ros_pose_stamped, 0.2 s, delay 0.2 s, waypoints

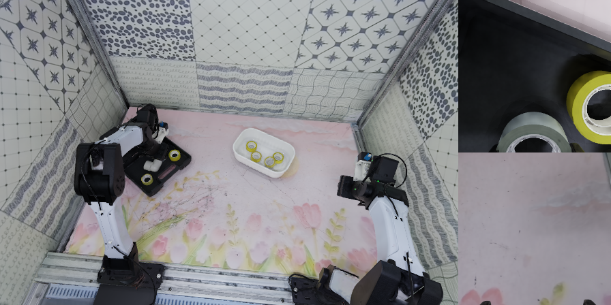R 305 -386 150, 55 -8 -83, -14 -99 0, 55. L 447 320 37, 29 -6 -96, -23 -97 -1, 46. Camera -106 -6 886, 57 4 -82, 9 -100 1
right_pose: {position: {x: 0.3055, y: -0.3864, z: 0.1500}, orientation: {x: 0.955, y: -0.068, z: 0.289, w: 0.023}}
right_gripper: {position: 0.0554}
left_pose: {position: {x: 0.4468, y: 0.3200, z: 0.0372}, orientation: {x: 0.982, y: -0.116, z: 0.149, w: 0.010}}
left_gripper: {position: 0.0462}

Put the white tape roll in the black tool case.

right_pose: {position: {x: 0.3052, y: -0.3873, z: 0.1502}, orientation: {x: 0.954, y: -0.071, z: 0.289, w: 0.025}}
right_gripper: {position: 0.0557}
left_pose: {position: {x: 0.4457, y: 0.3197, z: 0.0279}, orientation: {x: 0.982, y: -0.118, z: 0.145, w: 0.019}}
left_gripper: {position: 0.0320}
